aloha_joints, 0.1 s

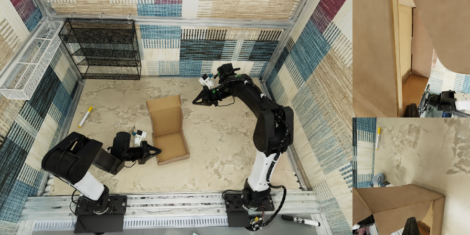R joints 13 109 93 -51 -47 15, 399 -91 188, 10 77 -63, 17 -64 -75, 0. L joints -24 91 11 49 46 -65, 216 78 57, 25 -90 -36, 10 -35 93, 0. Camera -163 27 882, 57 -3 -82, -2 -100 3
[-0.417, 1.585, 0.189, 0.850, 0.803, -1.139, 0.00, 0.218, 1.899, 1.627, -0.888, -0.819, 0.260, 0.00]

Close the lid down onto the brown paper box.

[-0.418, 1.589, 0.185, 0.836, 0.800, -1.145, 0.00, 0.196, 2.202, 1.857, -0.983, -1.090, 0.190, 0.00]
